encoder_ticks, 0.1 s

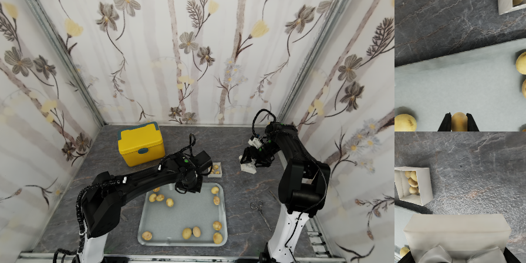R joints -10 118 101 -76 -25 -11, 391 -296 116, 2 43 -90, 0 -90 -43, 72. L joints -51 118 97 -60 -2 -40, 280 -27 84, 14 -8 -99, -21 -98 5, 15. Camera -44 -50 803, 68 0 -73, 1 -100 1
1936,3392,3195,1184,1765,1928,72,1470,3394,3155,1364,2027,1594,15

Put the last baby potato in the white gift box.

1936,3392,3195,1184,1765,1928,69,1483,3455,3226,1431,2017,1736,10
